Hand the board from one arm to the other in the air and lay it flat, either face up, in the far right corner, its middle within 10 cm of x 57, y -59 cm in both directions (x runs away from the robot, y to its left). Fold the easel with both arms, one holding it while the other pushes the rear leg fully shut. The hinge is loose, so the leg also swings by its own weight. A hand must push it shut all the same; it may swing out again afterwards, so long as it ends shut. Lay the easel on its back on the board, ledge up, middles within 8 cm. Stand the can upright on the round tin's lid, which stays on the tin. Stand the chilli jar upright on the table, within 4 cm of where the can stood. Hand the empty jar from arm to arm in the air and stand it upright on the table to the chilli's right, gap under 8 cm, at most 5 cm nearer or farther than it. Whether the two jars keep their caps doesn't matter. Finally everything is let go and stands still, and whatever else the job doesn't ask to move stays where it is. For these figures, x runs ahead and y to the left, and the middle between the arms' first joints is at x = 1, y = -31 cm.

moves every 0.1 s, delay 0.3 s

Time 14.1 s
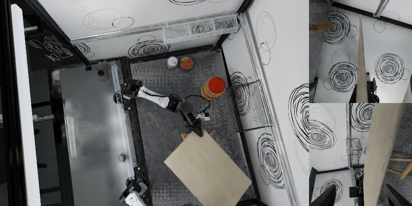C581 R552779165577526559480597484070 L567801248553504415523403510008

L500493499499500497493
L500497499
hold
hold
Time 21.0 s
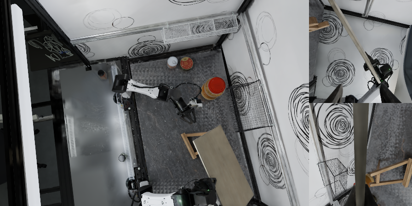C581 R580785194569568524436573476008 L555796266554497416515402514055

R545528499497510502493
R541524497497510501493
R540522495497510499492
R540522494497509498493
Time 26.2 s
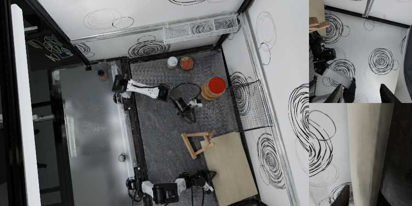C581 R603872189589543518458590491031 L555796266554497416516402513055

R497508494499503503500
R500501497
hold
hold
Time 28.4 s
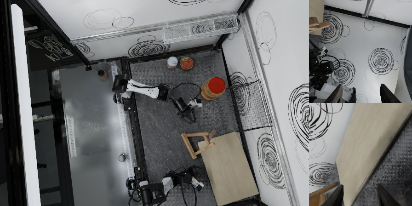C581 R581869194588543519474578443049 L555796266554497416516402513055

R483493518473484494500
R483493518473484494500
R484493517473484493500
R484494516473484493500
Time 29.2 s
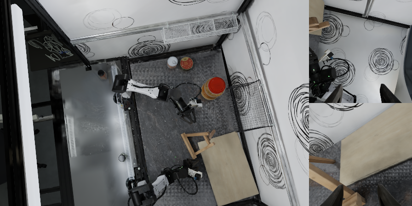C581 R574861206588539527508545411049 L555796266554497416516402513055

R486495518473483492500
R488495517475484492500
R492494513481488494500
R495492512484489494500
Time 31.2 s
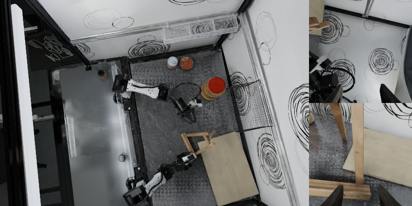C581 R566857218583541538547486413049 L555796266554497416516402513055

hold
hold
hold
hold
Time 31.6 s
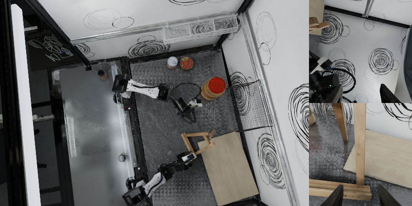C581 R566857218583542538547486413049 L555796266554497416516402513055

R509501505503499496500
R517502510504498493500
R524506513506498490494
R525505513507498489494
R523498512508498488500
R520490510508498488500
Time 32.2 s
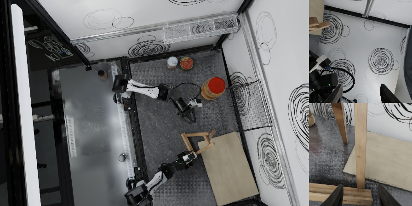C581 R569860220583539539547485413047 L555796266554497416516402513055

R517488509507498489500
R514491507506498490500
R512497505505498493500
R510501504504498494500
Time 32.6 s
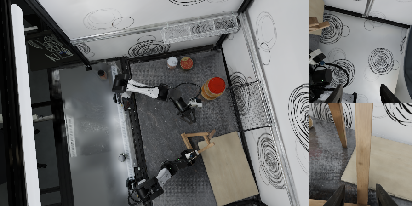C581 R575861224586531541547486413044 L555796266554497416516402513055

R509501504504498495500
R509501504503498495500
R507502502503498496500
R505501501502498497500
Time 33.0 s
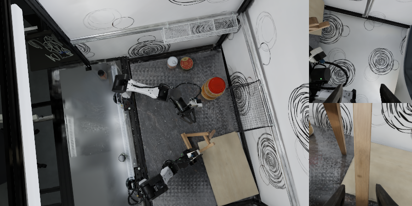C581 R578861225587524543547486413044 L555796266554497416516402513055

R502502500
R501502500
R501504499
R500505499
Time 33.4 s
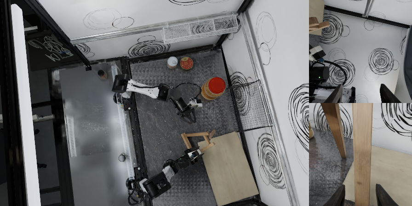C581 R580861226587521544547486413044 L555796266554497416516402513055

R500505499
R499503499
R499502499
R499502499
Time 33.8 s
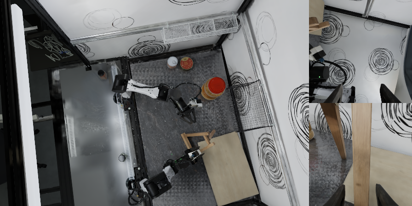C581 R581861226587520544547486413044 L555796266554497416516402513055

R499503499
R499504499
R499503499
R499503499
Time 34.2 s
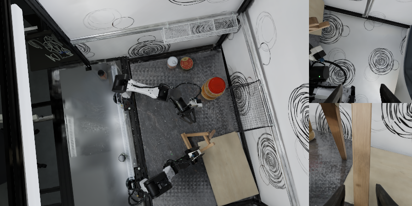C581 R581861226587519545548486413044 L555796266554497416516402513055

R499502499
R499502499
R499502499
R499502499
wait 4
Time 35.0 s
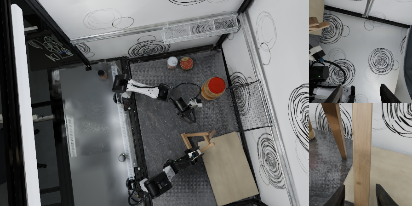C581 R580862226587520545548486413044 L555796266554497416516402513055

R500500500500501500460
R500500500500501500460
R500500500500500500477
R500500500500500500482
R499500501500500500482
R499500501500500500482
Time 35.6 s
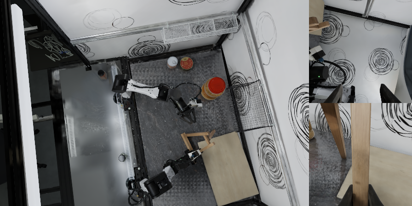C581 R580862226587520545548486413018 L555796266554497416516402513055

R500487500
R500475499
R497465493498494502490 L503508497502503500495
R495458488497487503490 L507515493505507500495
R493459483497481503490 L512527488508513500488
R491465485497476503490 L517538484511517501490
R487473491497472504490 L517544481513520500485
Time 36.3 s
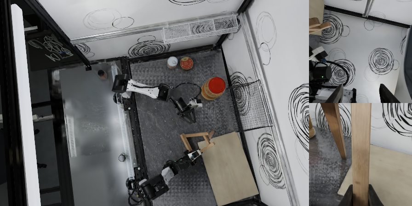C581 R579858222585526546551485415018 L555797265553498415515402512051

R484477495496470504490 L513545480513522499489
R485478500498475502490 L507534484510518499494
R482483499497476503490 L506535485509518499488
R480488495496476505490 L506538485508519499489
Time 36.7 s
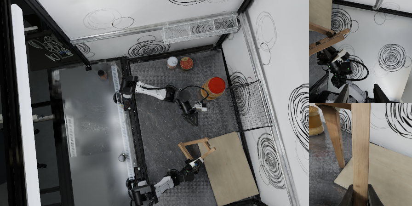C581 R579850214574532559566486426018 L562808261539508408517401499031

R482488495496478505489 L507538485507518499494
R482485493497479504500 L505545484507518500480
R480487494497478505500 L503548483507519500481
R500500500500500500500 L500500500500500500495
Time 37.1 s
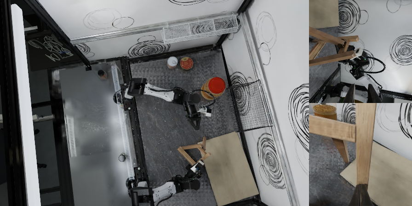C581 R577847209561537570578486440000 L565818257524515404513402488020

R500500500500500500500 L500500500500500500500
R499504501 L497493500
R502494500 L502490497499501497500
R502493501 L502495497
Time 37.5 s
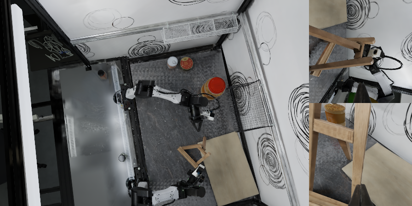C581 R575847207555539574583485446000 L566827256518519404514402483000

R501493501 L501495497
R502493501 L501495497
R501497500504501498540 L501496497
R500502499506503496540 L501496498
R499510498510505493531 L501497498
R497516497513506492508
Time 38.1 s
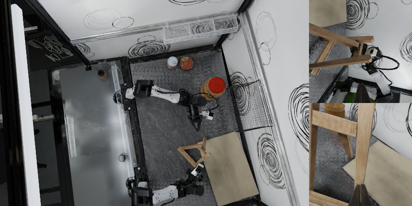C581 R575846207555539574583485446014 L567825256518519403512402483000

R499514496515507490500
R502508496516508487500 L500503500
R507501500515508485500 L500503500
R512497504513507485500 L500503499
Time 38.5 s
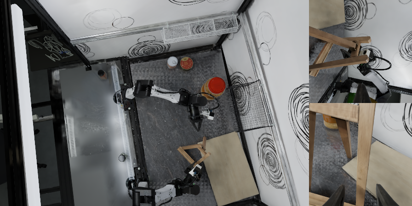C581 R573855206561531573579487440045 L567823256518518403510402484000

R514491505511507485500 L500503499
R512487507508505487500 L500503500
R509486507505503490500 L500503499
R508488506503502494500 L500503500
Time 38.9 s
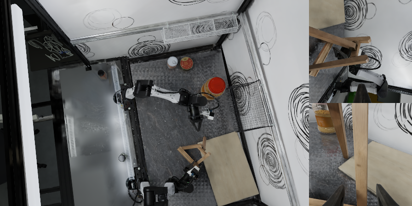C581 R576861206568518572574489433045 L567823256518518403511402484000

R508493506502502496500
R508497507502502498500
R508500507
R507500506
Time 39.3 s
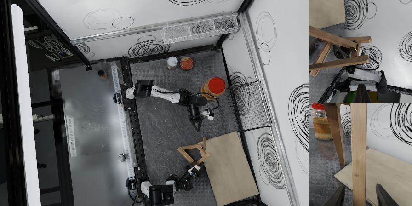C581 R578859208569510571572486432045 L567824256518518403511402484000

R506498503
R504498502
R502498501
R502499501
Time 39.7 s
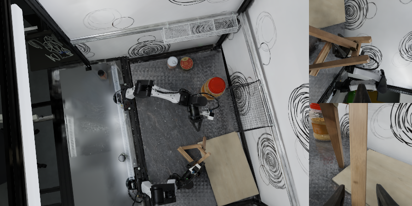C581 R580860210570510571572486432045 L567824256518518403511402484000

R502498502
R502498502
R501498501
R501499500
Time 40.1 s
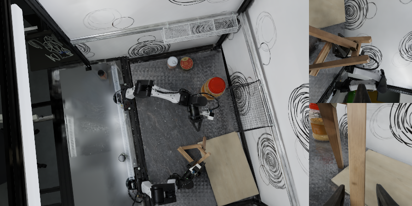C581 R580860210570510571571486431045 L567824256518518403511402484000

hold
hold
hold
hold
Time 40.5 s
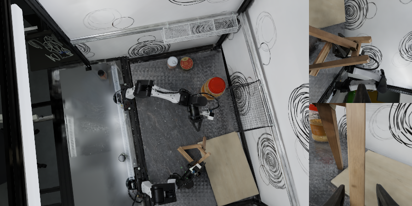C581 R580859210570509570571486431045 L567824256518518403511402484000

R500500500500500500460
R500500500500500500460
R500500500500500500475
R500500500500500500482
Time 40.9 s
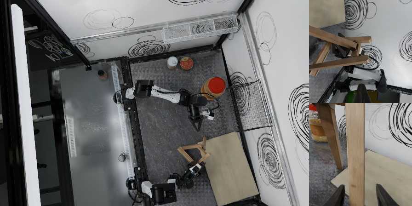C581 R580859210570509570571486431025 L567824256518518403511402484000

R499500501500499500482
R499500501500499500482
R500488500 L502509494501504500500
R500477500 L504518488503507499500
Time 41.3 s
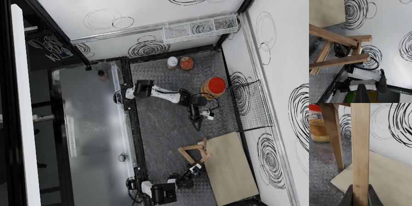C581 R580859210571509570571486430018 L567824256518518403511402484000

R498468496497497502490 L507528481504511498500
R496461493495493502490 L505533475504514498500
R496463493495491501490 L501529477504514498500
R493476490493489503490 L498530477504515498500
R488490491491486507490 L497530478503515498500
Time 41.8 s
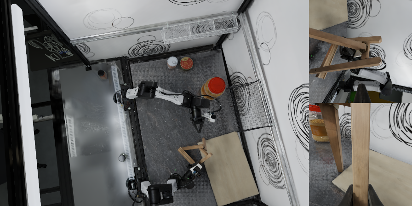C581 R580853210569512571572487432018 L571832252511520403509402480000

R485494492491485508490 L497530478503515498500
R484489492491484507490 L494534478503514499500
R482487494492483506490 L491533479502513500500
R481487495493484506490 L490528482502512500500
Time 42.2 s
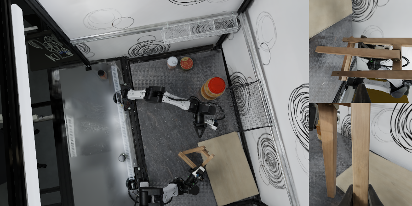C581 R581848205563521575578486439018 L573842245498523403503403476000

R480489498495486505490 L491520486501510500500
R479489498496486505490 L491515489501508500500
R479488498496486504490 L490512492500507501500
R482485497497487503490 L491510493500506501500
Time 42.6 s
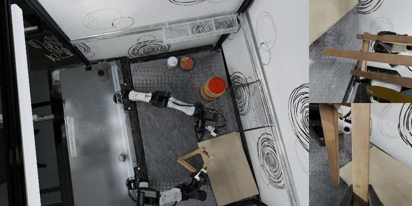C581 R580846202553532579585486449018 L574853238488526404498403474000

R482488498499488503490 L492509493500506501500
R482493500500489505490 L492508493500505502500
R483496501502490505490 L492505494500504502500
R484493500501490505490 L491503496500503503500
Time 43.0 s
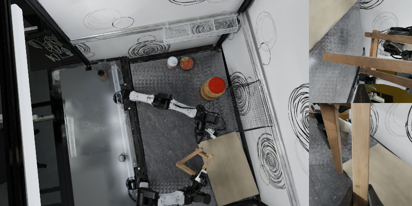C581 R579843200546538580589484457018 L573857237484527405495404473000

R484489499501490505490 L492500497500503502500
R485486498501489505490 L494499498
R485488501503491504490 L494499498
R484492503505493504490 L494500498499502503500
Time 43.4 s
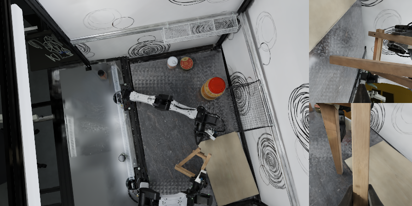C581 R577844198539544581592486463018 L573858236482527406495404473000

R483494505506495504490 L495500498
R487492505506496503490 L496500498
R489491505507497502490 L498500499
R490491505507497502490
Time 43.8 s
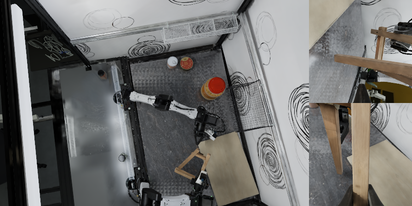C581 R576843197535547581594486468018 L572858235480527406496404473000

R491491504506498502490
R493492503505498501490
R495493503504499500490
R497494502
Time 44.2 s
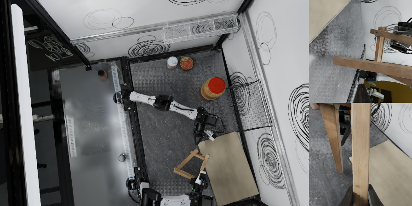C581 R575842198533546583594488469018 L571858235479526406497404474000

R498496501
R499497500
hold
hold
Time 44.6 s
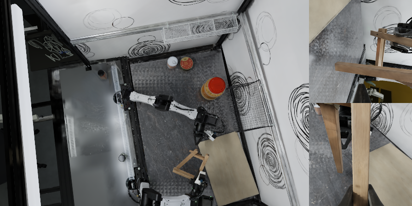C581 R574841199531543585595490470018 L571858235479526406497404474000

hold
hold
hold
hold
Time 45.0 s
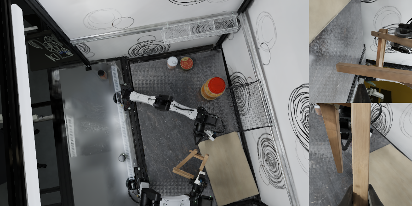C581 R573840199532542585595490470018 L571858235479526406497404474000

hold
L495503489499499500500
L490506478497499501500
L483504466495499502500
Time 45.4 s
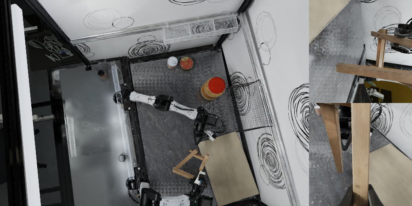C581 R573840199532542585595490469018 L571858235479526406496403474000

L484488457492499497500
L492472462491498493500
L497463463490497491500
L499461463490496492500
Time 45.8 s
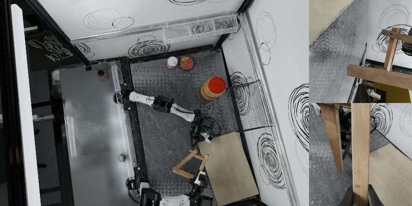C581 R574840199532542585595490469018 L564869228476524406506404474000

L499466470492496494500
L497465468492496495500
L495463467492496496500
L497467473493496497500
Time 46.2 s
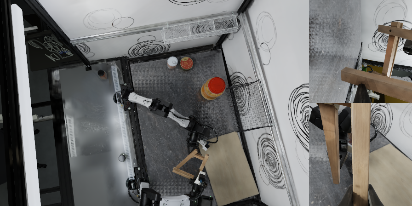C581 R574840199532542585595490469018 L560866216476517404503402482000

L496467474493496497500
L496467474494495498500
L496467474494495498500
L495466472493495499500
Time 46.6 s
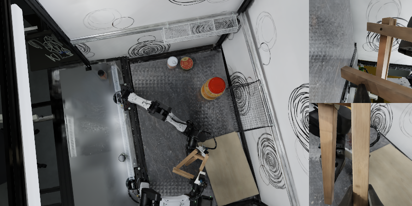C581 R574840199532542585595490469018 L557860207475511404502401488000

L499470480494495498500
L504474489495495497500
L508481496496495497500
L509484498497495497500
